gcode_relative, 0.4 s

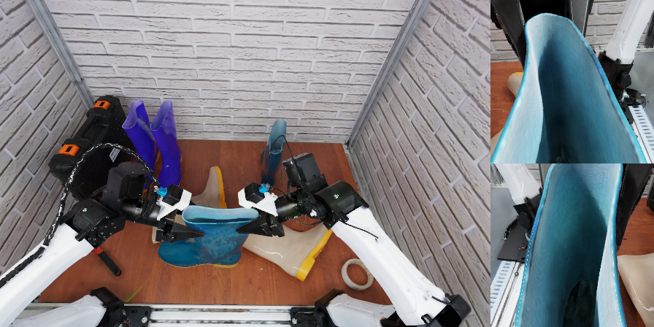R 158 -52 326, -12 89 -43, 99 13 -1, 36. L 154 44 323, -8 -96 -27, -100 8 1, 47. Camera -111 -42 868, 64 -3 -77, 0 -100 4

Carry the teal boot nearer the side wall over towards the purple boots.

T1 G91 G1 X-0.2 Y1.0 Z2.1 A0.5 B-0.5 C0.1 S65.6
T2 G91 G1 X0.9 Y0.1 Z-0.6 A0.0 B0.3 C0.1 S2.8
